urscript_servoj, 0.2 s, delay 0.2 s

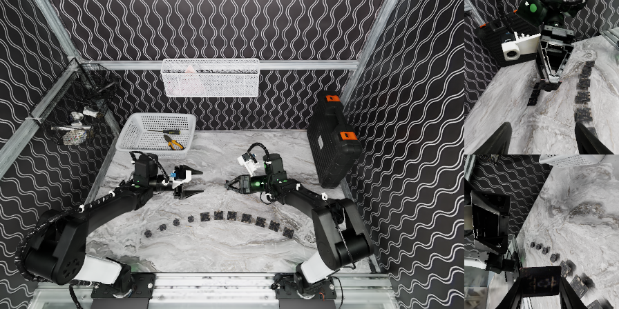R joints 19 89 47 5 -58 25, 302 -51 167, 11 94 -32, 48 -33 -81, 37. L joints -19 83 43 14 60 43, 296 58 200, 17 -96 -23, -94 -9 -32, 65. Camera -125 -62 879, 63 0 -78, 0 -100 0
servoj([0.3348, 1.5617, 0.8278, 0.0837, -1.0175, 0.4343]) # right
rq_move(154) # right
servoj([-0.3265, 1.4556, 0.7492, 0.2364, 1.0425, 0.7559]) # left
rq_move(77) # left

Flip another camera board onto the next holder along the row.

servoj([0.4165, 1.5850, 0.7242, 0.7617, -1.0381, 0.9586]) # right
rq_move(169) # right
servoj([-0.3621, 1.6621, 0.7368, 0.8772, 1.2072, 0.5476]) # left
rq_move(74) # left
